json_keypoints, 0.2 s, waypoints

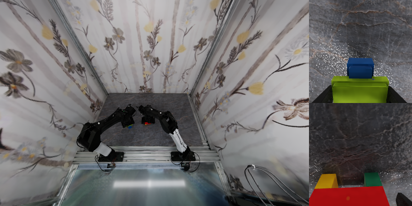R 302 -3 25, -6 -5 -100, 0 -100 5, 88. L 265 188 85, 14 9 -99, 44 -90 -1, 63. Camera -127 -53 900, 63 -1 -78, -1 -100 1
{"right": {"points": [309.0, 2.8, 144.9, 302.3, 50.8, 22.7, 302.1, -56.8, 27.9]}, "left": {"points": [247.4, 177.9, 203.4, 282.9, 151.3, 84.5, 246.2, 225.3, 85.7]}}

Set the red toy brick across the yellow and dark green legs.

{"right": {"points": [313.8, 4.0, 203.8, 312.6, 61.0, 85.3, 319.6, -46.5, 82.5]}, "left": {"points": [247.3, 177.9, 203.4, 273.6, 169.9, 84.8, 255.2, 206.8, 85.4]}}
